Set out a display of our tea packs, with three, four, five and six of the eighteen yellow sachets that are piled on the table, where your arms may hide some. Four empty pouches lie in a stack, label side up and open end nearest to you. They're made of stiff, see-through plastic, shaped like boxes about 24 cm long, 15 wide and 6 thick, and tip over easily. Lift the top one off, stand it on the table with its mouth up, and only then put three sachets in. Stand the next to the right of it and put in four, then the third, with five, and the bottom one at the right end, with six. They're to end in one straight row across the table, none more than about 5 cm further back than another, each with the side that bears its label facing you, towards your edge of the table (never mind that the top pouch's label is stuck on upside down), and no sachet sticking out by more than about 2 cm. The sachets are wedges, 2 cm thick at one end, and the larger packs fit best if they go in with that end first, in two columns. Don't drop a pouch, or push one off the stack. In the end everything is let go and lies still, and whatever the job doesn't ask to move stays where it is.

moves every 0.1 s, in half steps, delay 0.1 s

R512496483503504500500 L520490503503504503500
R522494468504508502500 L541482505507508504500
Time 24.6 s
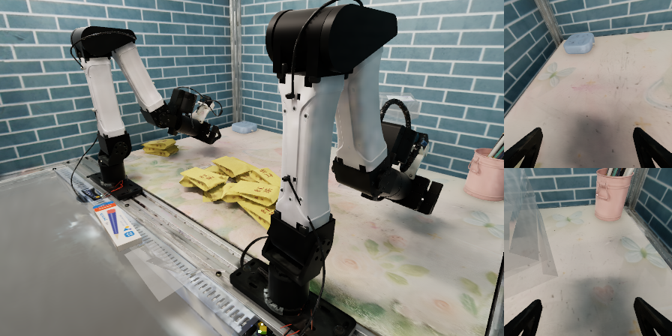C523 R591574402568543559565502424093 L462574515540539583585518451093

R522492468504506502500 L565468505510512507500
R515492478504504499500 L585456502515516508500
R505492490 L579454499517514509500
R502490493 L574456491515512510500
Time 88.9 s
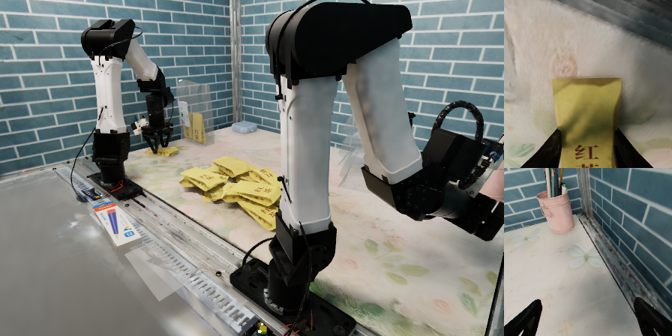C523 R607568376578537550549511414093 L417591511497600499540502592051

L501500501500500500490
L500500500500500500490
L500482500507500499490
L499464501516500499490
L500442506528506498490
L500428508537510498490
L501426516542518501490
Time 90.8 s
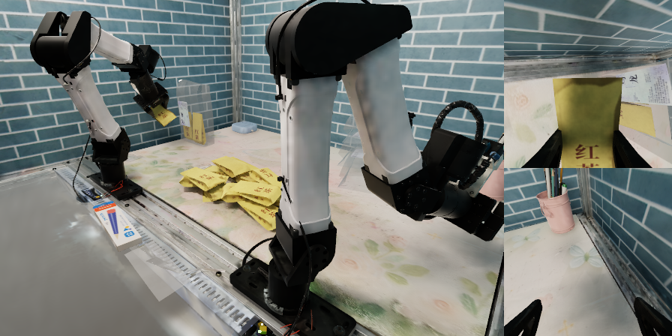C523 R607568376578537550549511414093 L417556520505575565571451550050

L514402541562532507490
L516396543562532507490
L519392543565530507490
L522388540566530509490
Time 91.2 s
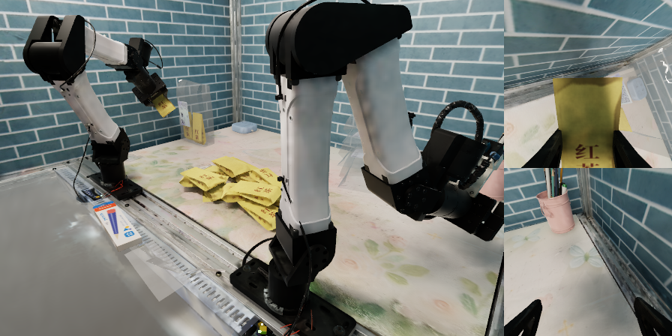C523 R607568376578537550549511414093 L418546525512560579579446529050

L522384537568528508490
L522378535571528508490
L522374532573526508490
L525372526573526511490
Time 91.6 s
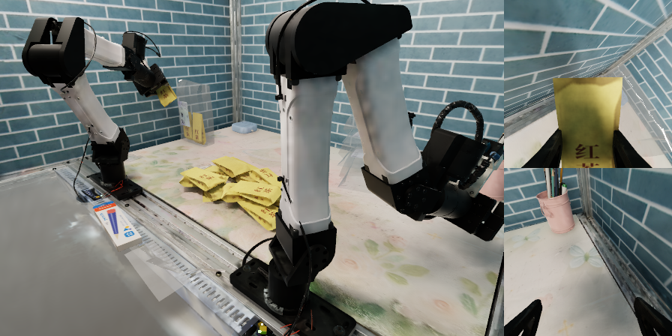C523 R607568376578537550549511414093 L420535531520538590583445504050

L526368522573526511490
L529366516575526512490
L529370514575526512490
L534382509570526516490
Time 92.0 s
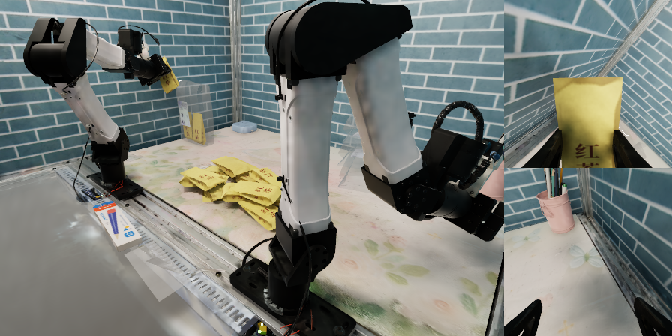C523 R607568376578537550549511414093 L422523535528517594585450484050

L537386507570526519490
L542394507569530523490
L548398507566532526490
L553408510564534530490
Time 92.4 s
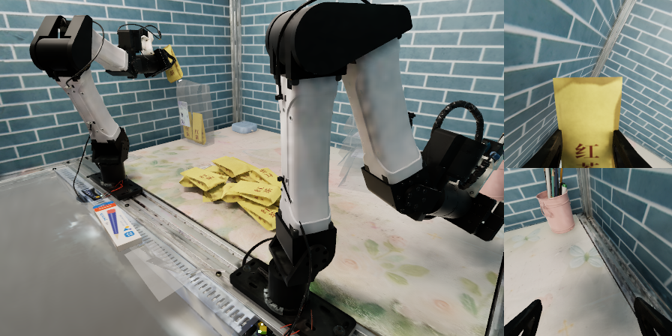C523 R607568376578537550549511414093 L427515539538500592586462465050

L558408512564536533490
L562420516561538536490
L566436517557540537490
L559472513543536534490
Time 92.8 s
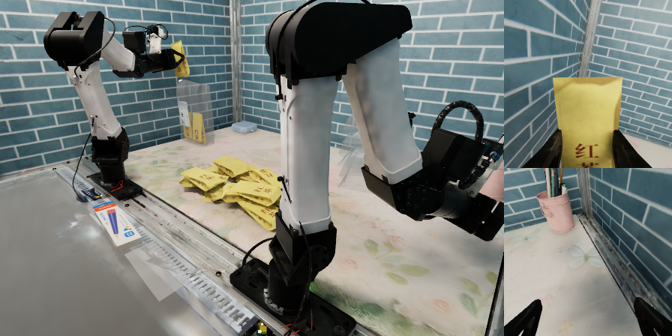C523 R607568376578537550549511414093 L435511546553492584582482446050

L549498506532530528490
L537506498525524521490
L523502503519516512490
L514492506517512506490
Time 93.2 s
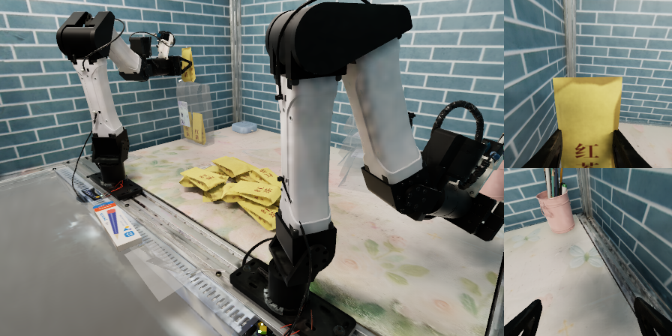C523 R607568376578537550549511414093 L440518550564496577576494436050

L507484507517508503490
L505476506517506500490
L506470503517506500490
L504468502517506500490
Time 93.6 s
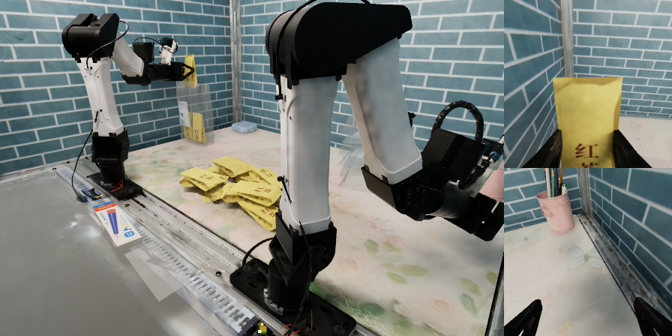C523 R607568376578537550549511414093 L441523553566500575575494434050

L503468503517504500490
L501472501517504500490
L500478503516504499490
L501478504516504499490
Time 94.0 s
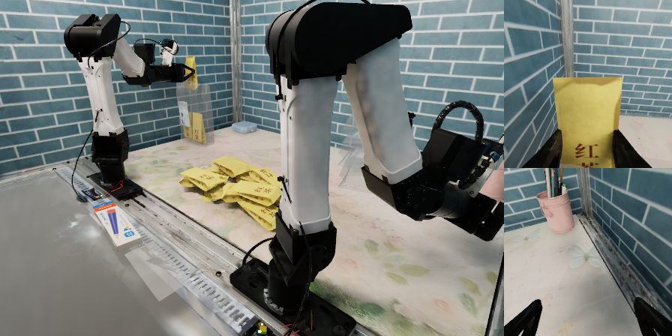C523 R607568376578537550549511414093 L441525554566501575575493434050

L500472503516504499490
L500464497518504499490
L499464496518504499490
L500464494517504500490
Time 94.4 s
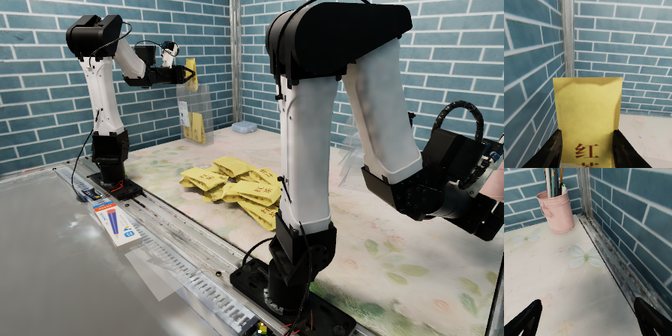C523 R607568376578537550549511414093 L441526555566501575575493434050

L502462496518504499490
L502462496518504499490
L502464496516504499490
L500470497513502499490
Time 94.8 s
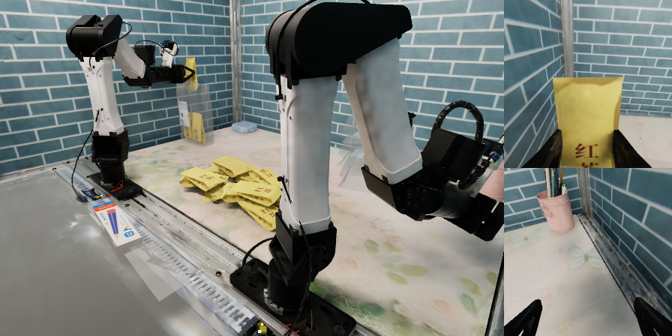C523 R607568376578537550549511414093 L441525555567499574574494433050

L500480497508502500490
L500490497
L500494497
hold
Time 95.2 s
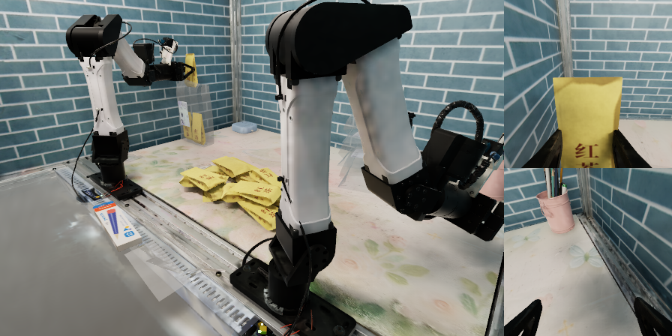C523 R607568376578537550549511414093 L441522555568496573573497432050

hold
hold
L500498500500498500533
L500500500500498500533
L500500500500498500521
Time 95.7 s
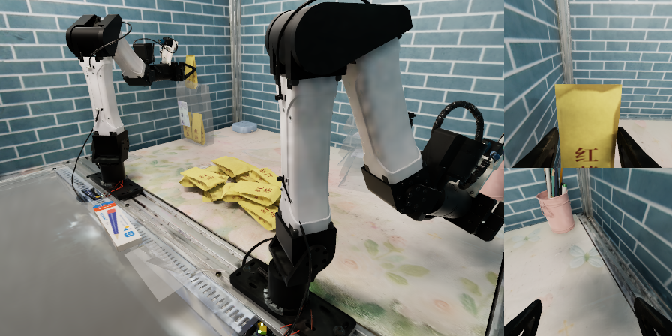C523 R607568376578537550549511414093 L441522555568496573573498432071

hold
hold
hold
L495480489
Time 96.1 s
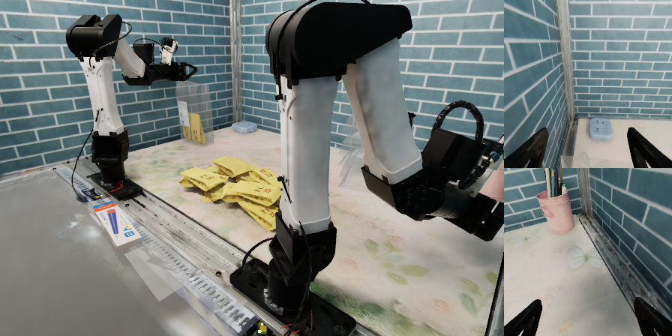C523 R607568376578537550549511414093 L441522555568496573573498432081

L488460481
L505460456501504504500
L524470441501510510500
L536494442498512513500
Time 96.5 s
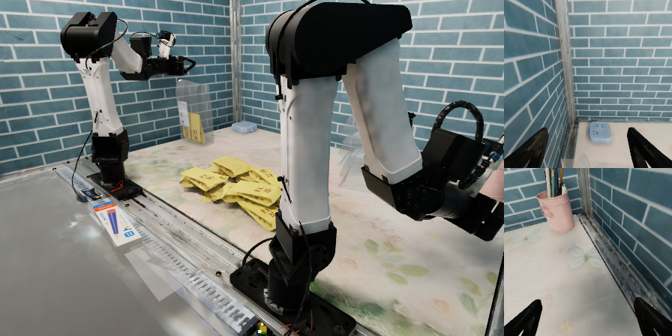C523 R607568376578537550549511414093 L441514551568493573574501432081

L548524438495514515500
L556550434492514518500
L560562430492514521500
L542552449494510517500
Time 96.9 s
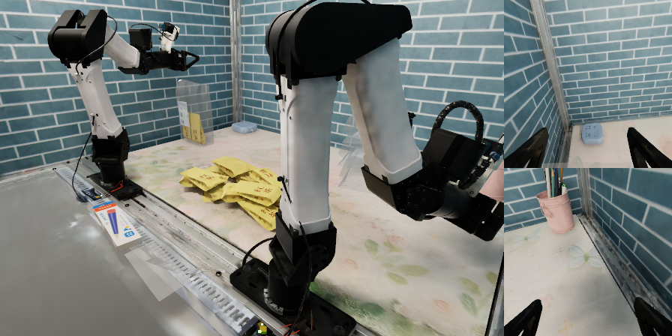C523 R607568376578537550549511414093 L448511540573495568568509427081

L538546450497508517500
L537548446498508518500
L549554432498510521500
L537546446498510518500
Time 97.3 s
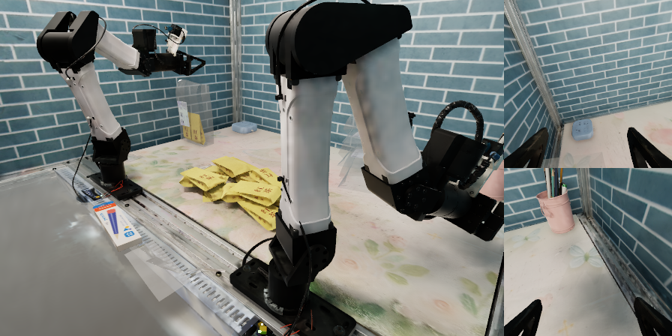C523 R607568376578537550549511414093 L457513528579499562561518423081

L533546447501508518500
L533550444501508521500
L539554430502510523500
L531544443501508518500
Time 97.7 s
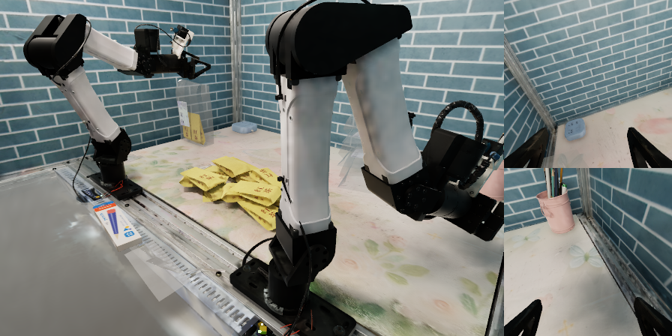C523 R607568376578537550549511414093 L463514518583501556554527420081

L526544446502506520500
L527550444502506523500
L536554430505510526500
L526550446502506523500
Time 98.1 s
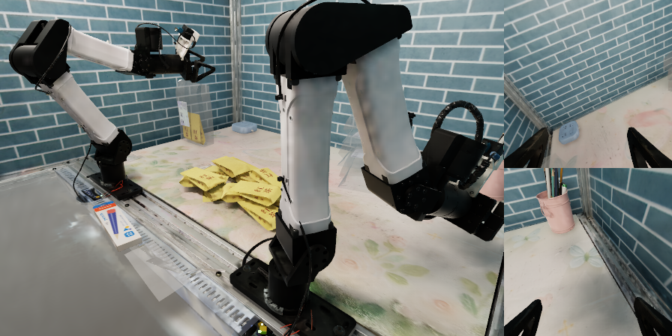C523 R607568376578537550549511414093 L467514508585503552548535420081

L526552448502506523500
L526554446501506524500
L534558432502510526500
L526552448501506521500
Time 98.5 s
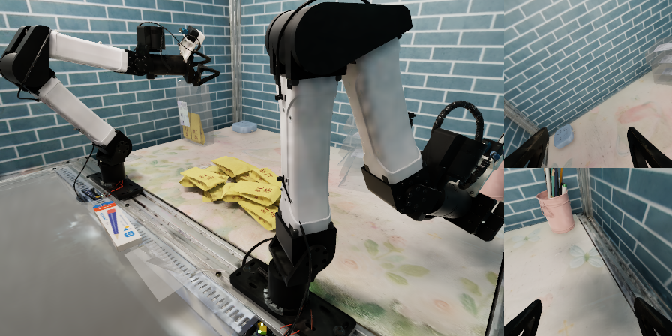C523 R607568376578537550549511414093 L473515497589506546539544419081

L524556453499504523500
L527562450498504524500
L534564434498508527500
L524558450499506523500
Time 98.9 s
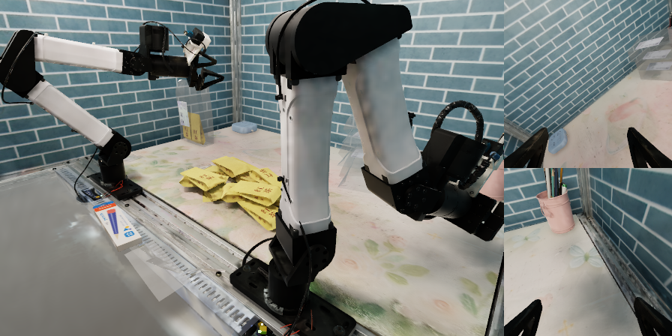C523 R607568376578537550549511414093 L479518484592511538528551419081

L521560455497504523500
L524562453497504523500
L533566436495508524500
L525560451497506520500
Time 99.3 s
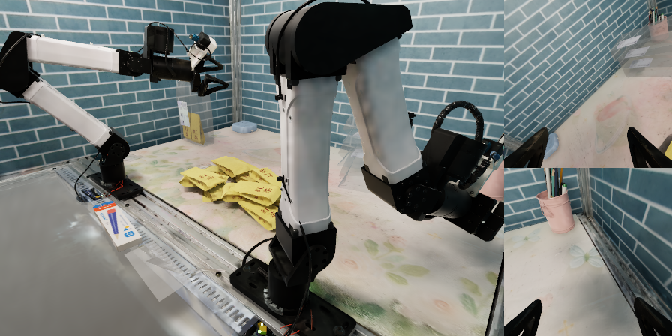C523 R607568376578537550549511414093 L483521476593516534521554418081

L524562455497502523495
L525564451497504523495
L532566434498508524500
L523556451497504520500
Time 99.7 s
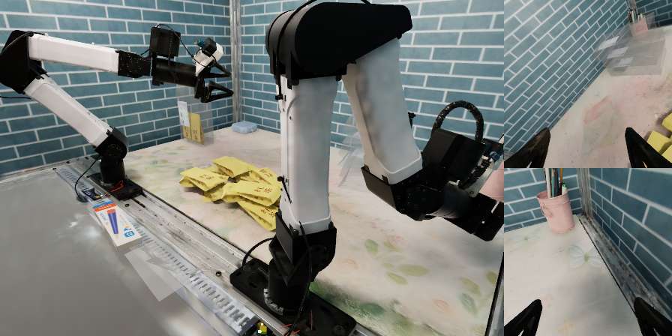C523 R607568376578537550549511414093 L489526463594523525509556417077

L520550454498502518500
L520546448500502517500
L526548431500504517500
L520540448500502514500
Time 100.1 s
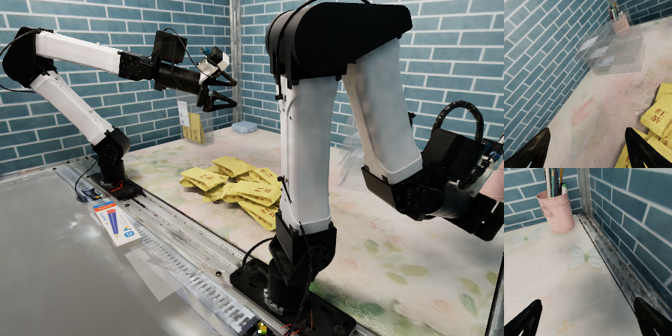C523 R607568376578537550549511414093 L492531454593529521501557418077

L518530452500500511494
L518522447503500509494
L525522430504504510500
L520522445503502509500
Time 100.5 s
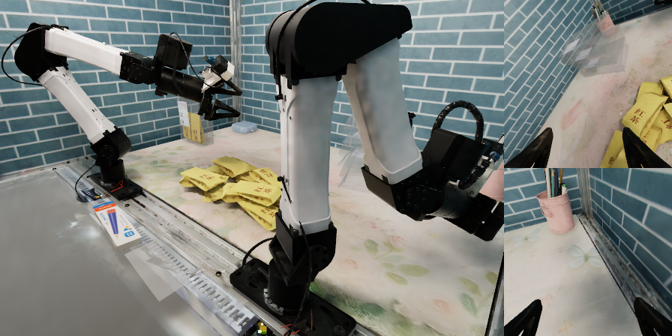C523 R607568376578537550549511414093 L495535443593533517493559420072

L520518448503498506500
L520512443504498504500
L526512426507502504500
L521508444
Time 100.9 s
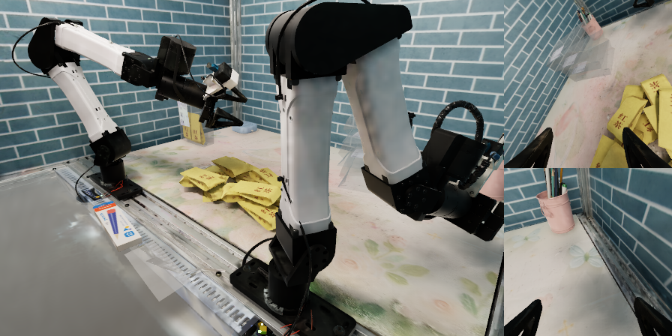C523 R607568376578537550549511414093 L498537431592537513486562423072

L523506448507498499494
L526500443509498497494
L533498425511500497500
L528498443509498497500
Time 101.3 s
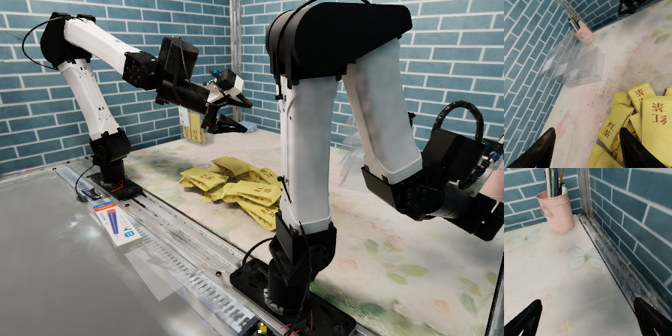C523 R607568376578537550549511414093 L502538418592537511482567428066

L531498449511496495500
L538496447514496495500
L549494432516498493500
L540498446514498495500
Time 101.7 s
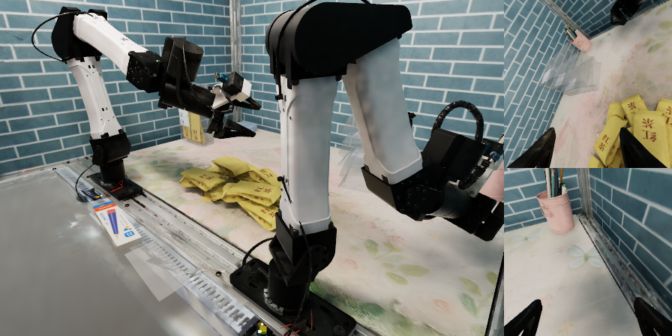C523 R607568376578537550549511414093 L506537410593535512482571432066

L548496457516496493494
L559494463519494493494
L575492454520494492500
L556500463516494493500
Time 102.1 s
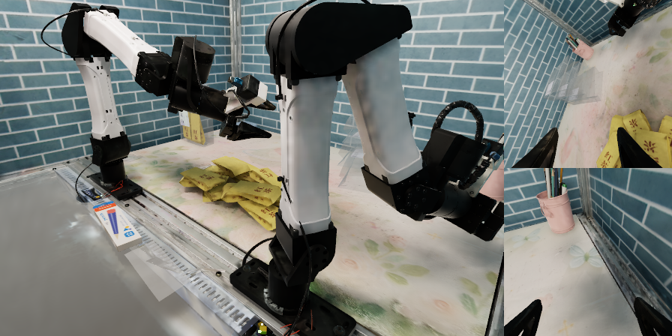C523 R607568376578537550549511414093 L516535401594531516485578439061

L560504476517494495500
L568504488520492495500
L588502488521490494500
L569508495518492496500
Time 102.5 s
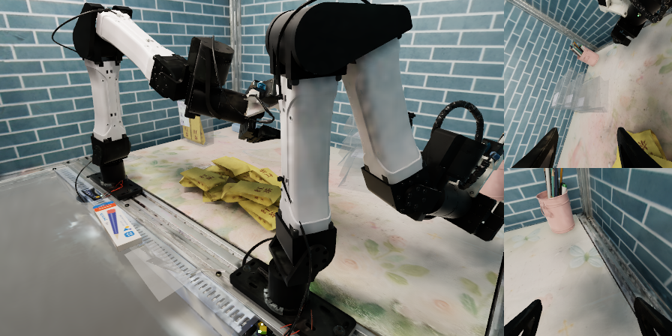C523 R607568376578537550549511414093 L526533396595526519488583446061

L570514510518488496494
L574514518520488498494
L591514521521486496500
L570520519517490498500
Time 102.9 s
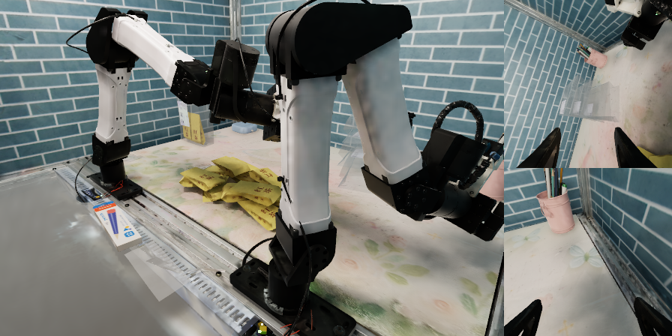C523 R607568376578537550549511414093 L538532397594521526493588453055

L567526527518490499500
L568526532520488501500
L585522535520486498500
L568526532518488499500
